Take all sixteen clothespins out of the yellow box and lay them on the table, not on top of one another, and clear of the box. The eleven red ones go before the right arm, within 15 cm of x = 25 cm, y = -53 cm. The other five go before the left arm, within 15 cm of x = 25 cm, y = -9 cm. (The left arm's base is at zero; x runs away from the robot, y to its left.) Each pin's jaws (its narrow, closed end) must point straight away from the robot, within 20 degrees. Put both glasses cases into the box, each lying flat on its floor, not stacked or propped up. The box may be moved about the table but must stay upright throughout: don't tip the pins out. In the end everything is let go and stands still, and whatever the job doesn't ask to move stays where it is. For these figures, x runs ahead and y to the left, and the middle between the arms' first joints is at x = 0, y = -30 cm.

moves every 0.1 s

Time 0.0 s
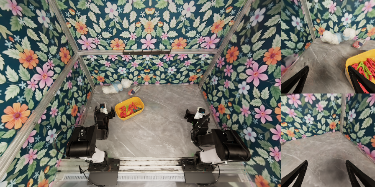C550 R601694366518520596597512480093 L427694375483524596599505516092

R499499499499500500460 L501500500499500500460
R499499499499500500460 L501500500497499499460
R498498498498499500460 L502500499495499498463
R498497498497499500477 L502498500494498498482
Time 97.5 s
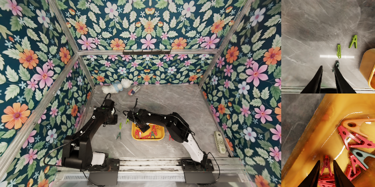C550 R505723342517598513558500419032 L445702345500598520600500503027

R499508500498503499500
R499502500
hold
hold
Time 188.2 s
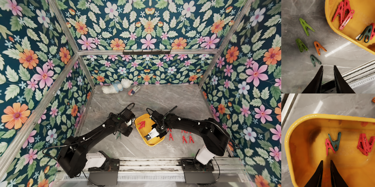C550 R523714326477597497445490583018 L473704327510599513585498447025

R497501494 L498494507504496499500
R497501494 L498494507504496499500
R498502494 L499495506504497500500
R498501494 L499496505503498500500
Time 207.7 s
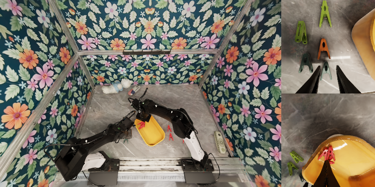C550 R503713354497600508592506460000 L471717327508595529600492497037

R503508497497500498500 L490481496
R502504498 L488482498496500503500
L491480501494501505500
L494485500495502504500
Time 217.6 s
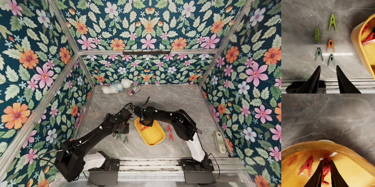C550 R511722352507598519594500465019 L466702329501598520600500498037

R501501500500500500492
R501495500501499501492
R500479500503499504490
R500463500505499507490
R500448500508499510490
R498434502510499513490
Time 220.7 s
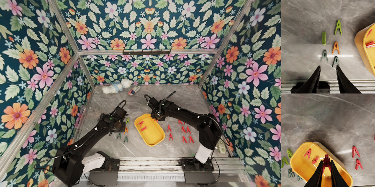C550 R530699354498596528596510472019 L460700331501597524600500499037

R536500509502491499490 L499509491496502500500
R537500509502490499490 L500508493496501500500
R536506510502489498490 L501504496
R534510511502489498490 L501502498
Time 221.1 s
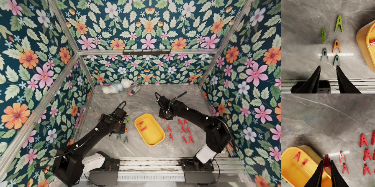C550 R542700356498596528597508477019 L460702330501598521600499498037

R528513509502489499490 L500502499
R527514509502489499490 L500502499
R528513511503489499490 L499502499
R528513512504490499490
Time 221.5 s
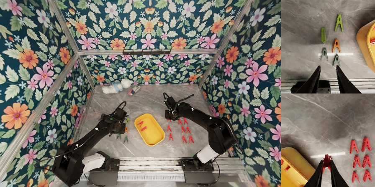C550 R556706357500596526599504485019 L460702329501598520600499498037

R529515513504490499490
R528515513503489499490
R525514513503490500490
R514508512503491501490
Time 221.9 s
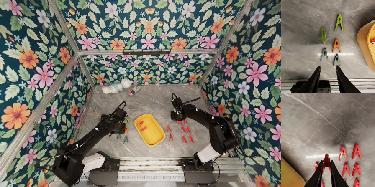C550 R567711359501596526600502491019 L460702329501598520600499498037

R505512509501493500490
R500515508499494500490
R500521505496496500490
R500523502495497499490
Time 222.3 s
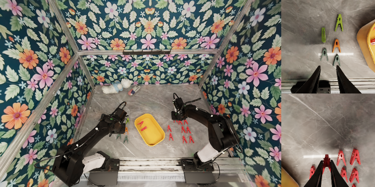C550 R569714361500596527600501496019 L460702329501598520600499498037

R501520502495498500490
R500515503497499500490
R500514503497500500490
R499513503497500500490
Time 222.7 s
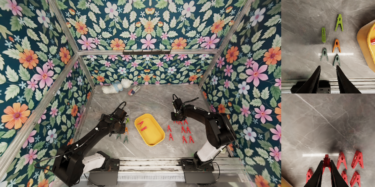C550 R569719360501597522600500497019 L460702329501598520600499498037

R498514503496500500490
R498513503496500500490
R498509504
R498505506
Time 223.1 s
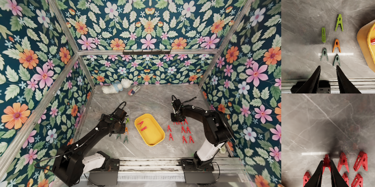C550 R570722359502598518600498497019 L460702329501598520600499498037

R497502507500500501518
R497502507500500501518
R497502507500500501513
R497502507
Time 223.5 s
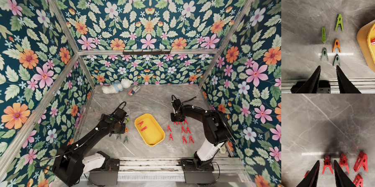C550 R570722360502598518600498497035 L460702329501598520600500498037

R498502505
R499501503
hold
hold
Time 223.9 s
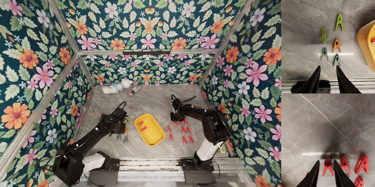C550 R569723361502598518600499497035 L460702329501598520600500498037

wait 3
R500492500503500501500
R500484500505500502500
R494475499507494502500
R488467496509488502500
R481472491506481501494
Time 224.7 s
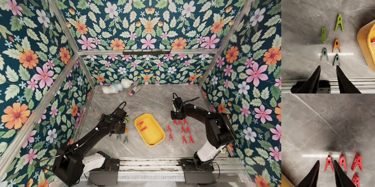C550 R568717363499597525600501500035 L460702329501598520600500498037

R477480486502476499494
R473488482499472497500
R473488483499471497500
R472483487500471497500
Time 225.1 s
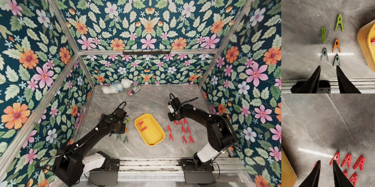C550 R561713360494597525597499525030 L460702329501598520600500498037

R471480489502471498500
R471479489502470498500
R472481487501470498500
R472481486501470498500
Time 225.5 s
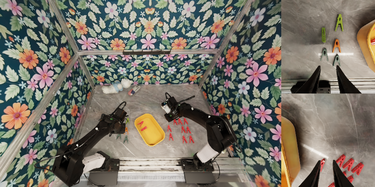C550 R553709358490597523586497551030 L460702329501598520600500498037

R472481486501470498500
R472483485501470498500
R473485485501470498500
R473490484501470498500
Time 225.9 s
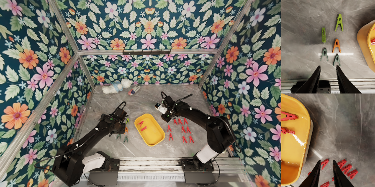C550 R543703356484596522565493576030 L460702329501598520600500498037

R472494483500470498500
R471498483500470498500
R470500484500470498500
R470501484500470498500
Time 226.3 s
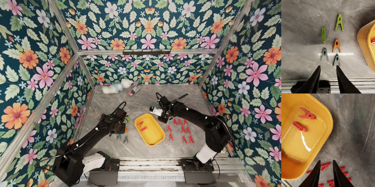C550 R534702353480596518540491591030 L460702329501598520600500498037

R470500484501470499500
R470500484501470499500
R470500483501470499500
R469500484501470499500
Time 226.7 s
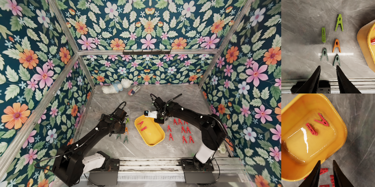C550 R524702351477596515513488598030 L460702329501598520600500498037

R470500483500470499500
R470500483500470499500
R471501482500469499500
R471501481500469500500
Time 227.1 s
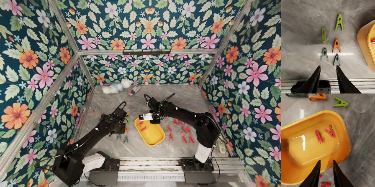C550 R516702349474596511488486598030 L460702329501598520600500498037

R472501480500469500500
R472502480500470500500
R472503480499470499500
R480512482497476498500
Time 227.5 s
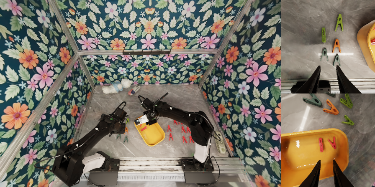C550 R505703346471596505458483589030 L460702329501598520600500498037

R488519484495483496500
R497523485494489495500
R498520486494492495500
R497514487494494497500
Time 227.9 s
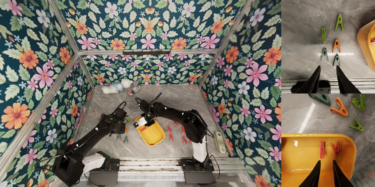C550 R504709345475597499448487584030 L460702329501598520600500498037

R497510487495495498500
R498509488495497498500
R499509488495497497500
R499510488495498497500
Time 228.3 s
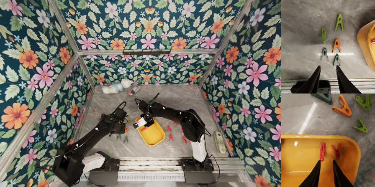C550 R503712345477597497446489584030 L460702329501598520600500498037

R499511488495498497500
R500509487495498497500
R500506488495498498500
R499502488496498499500
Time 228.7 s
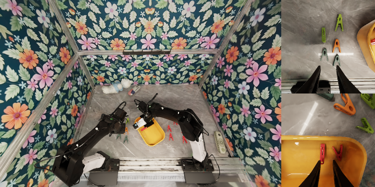C550 R503714345478598496446492584030 L460702329501598520600500498037

R499501488496498499500
R500501488496498499500
R500501488496498499500
R500501490497499499500
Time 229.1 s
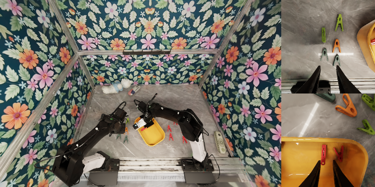C550 R503714344478597494445493583030 L460702329501598520600500498037

R500501493
R501501496
R501501498
hold
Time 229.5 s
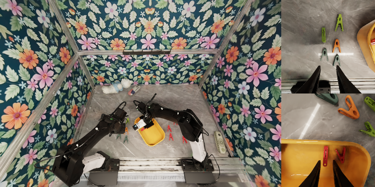C550 R503714342479597493444494583030 L460702329501598520600500498037

hold
R501507499499505499500
R502512498498509498500
R502521498497509496500
R502528498496508495500
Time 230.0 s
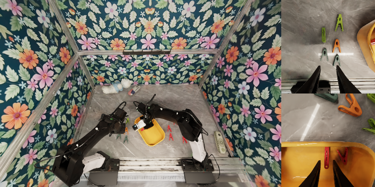C550 R503716341480598492448497586030 L460702329501598520600500498037

R501527500497506496500
R500521501498504497500
R499511502500503498500
R499506503
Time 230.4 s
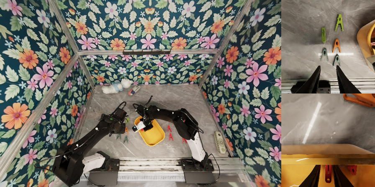C550 R504724340484598488452503588030 L460702329501598520600500498037

R499503503501501500479
R499501504502501500479
R498501504502501500490
R498501504
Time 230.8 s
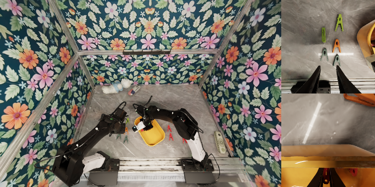C550 R504724340484598488452503588012 L460702329501598520600500498037

R499495504502501502500
R499489503503501503500
R499474503506501505500
R500459502507500508500
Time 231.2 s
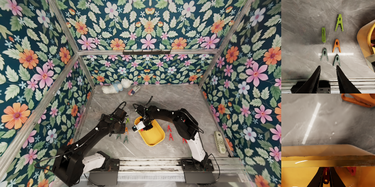C550 R503723340483598489453501588012 L460702329501598520600500498037

R500445503510500510500
R498438503511500512500
R500449502509500510500
R502464500506500507500
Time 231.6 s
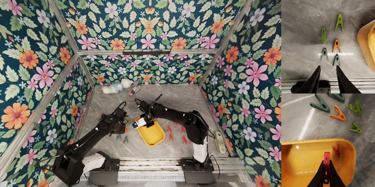C550 R502706342471596499453487588012 L460702329501598520600500498037

R503481498503500503500
R504491497
R504493497
R504493498
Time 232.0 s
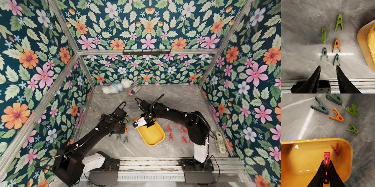C550 R502705342470596500454486587012 L460702329501598520600500498037

R503492498
R503492498
R503492499
R502493499
R501496500
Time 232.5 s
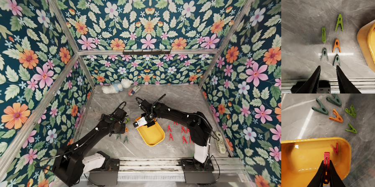C550 R503702342469595501454484587012 L460702329501598520600500498037

hold
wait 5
R504495500500503500500
R508488500499507500500
R517485501498514500500
